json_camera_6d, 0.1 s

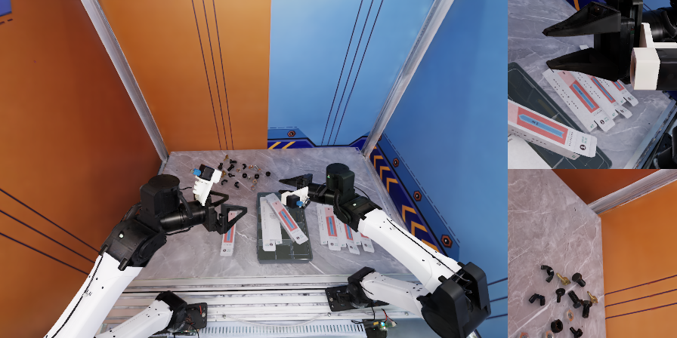R 97 58 699, -85 -14 50, 1 -97 -25, 37. L -55 93 554, 83 -11 55, 56 22 -80, 95. Camera 847, -3 -67 -74
{"right": {"position": [0.097, 0.058, 0.699], "rotation": [-0.521, 0.213, -0.826, 0.010, -0.967, -0.255], "gripper": 0.037}, "left": {"position": [-0.055, 0.093, 0.554], "rotation": [0.029, -0.969, -0.244, 0.563, 0.217, -0.798], "gripper": 0.095}}

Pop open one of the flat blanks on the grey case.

{"right": {"position": [0.097, 0.060, 0.701], "rotation": [-0.528, 0.199, -0.825, 0.014, -0.970, -0.243], "gripper": 0.039}, "left": {"position": [-0.055, 0.093, 0.554], "rotation": [0.028, -0.969, -0.245, 0.563, 0.218, -0.797], "gripper": 0.095}}
